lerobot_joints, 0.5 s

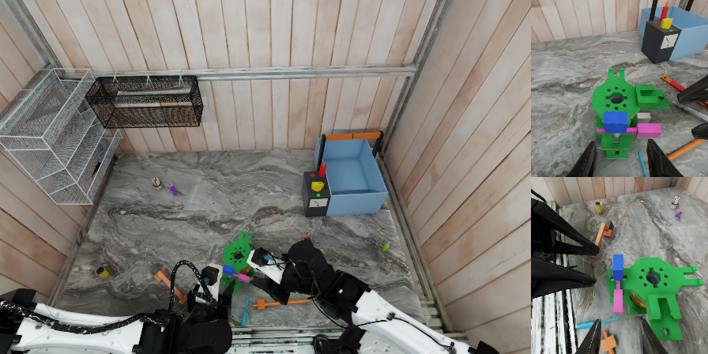R joints 46 47 29 -14 -20 -12, 157 -60 171, 30 81 -51, 94 -35 -1, 36. L joints -90 73 39 -18 -60 -49, 145 26 167, 86 -31 -39, -33 -94 2, 45. Camera -115 -96 903, 63 1 -78, -2 -100 -3
{"right_j1.pos": 46.1, "right_j2.pos": 46.6, "right_j3.pos": 28.6, "right_j4.pos": -14.4, "right_j5.pos": -20.0, "right_j6.pos": -12.5, "right_grip.pos": 38, "left_j1.pos": -89.8, "left_j2.pos": 73.3, "left_j3.pos": 39.2, "left_j4.pos": -17.7, "left_j5.pos": -60.3, "left_j6.pos": -49.0, "left_grip.pos": 48}

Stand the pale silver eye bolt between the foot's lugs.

{"right_j1.pos": 41.7, "right_j2.pos": 56.8, "right_j3.pos": 43.8, "right_j4.pos": -39.0, "right_j5.pos": -14.3, "right_j6.pos": -11.2, "right_grip.pos": 39, "left_j1.pos": -84.5, "left_j2.pos": 73.6, "left_j3.pos": 54.5, "left_j4.pos": -36.5, "left_j5.pos": -52.9, "left_j6.pos": -50.5, "left_grip.pos": 49}
